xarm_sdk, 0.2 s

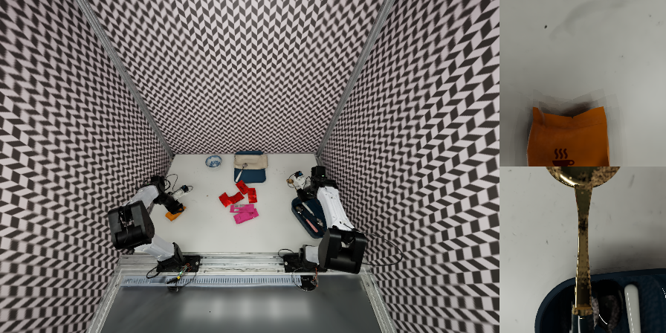R 296 -317 150, 34 15 -93, 39 -92 0, 13. L 281 376 58, 14 -15 -98, -68 -73 1, 78. Camera -112 -53 899, 63 1 -78, 0 -100 -1
right.set_servo_cartesian([295.9, -317.2, 149.6, -180.0, -22.0, 22.9])
right.set_gripper_position(116)
left.set_servo_cartesian([281.3, 376.0, 57.7, 179.2, -11.6, -42.8])
left.set_gripper_position(722)

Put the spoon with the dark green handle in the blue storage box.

right.set_servo_cartesian([260.8, -336.4, 156.0, -179.3, -22.7, 26.5])
right.set_gripper_position(0)
left.set_servo_cartesian([281.1, 375.9, 57.6, 179.2, -11.6, -42.8])
left.set_gripper_position(724)
